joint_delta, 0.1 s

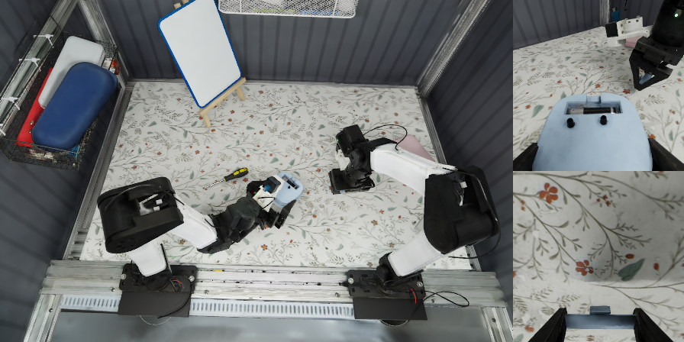R joints 18 90 53 -45 2 10, 270 -214 47, 13 1 -99, 15 -99 0, 54. L joints -65 93 20 56 -23 -4, 220 -17 102, 72 -64 -28, -66 -75 -2, 88. Camera -169 45 885, 51 0 -86, 3 -100 1

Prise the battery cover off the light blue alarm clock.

R495518473579500478497 L500500500500500500459
